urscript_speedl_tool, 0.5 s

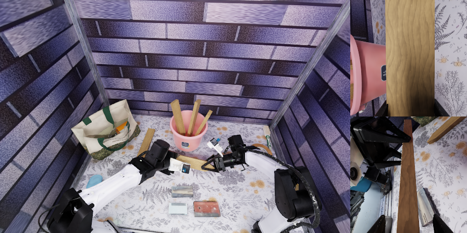R 142 727 391, -95 30 -8, 18 73 66, 53. L 10 720 418, 56 66 51, -19 70 -69, 48. Camera 885, 0 71 70, 100 -1 0

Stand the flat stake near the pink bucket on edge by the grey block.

speedl(in_tool([0.001, -0.001, -0.001, 0.01, -0.01, 0.00]), a=5) # right
rq_move(118) # right
speedl(in_tool([0.000, 0.000, 0.000, 0.00, 0.00, 0.00]), a=5) # left
rq_move(176) # left
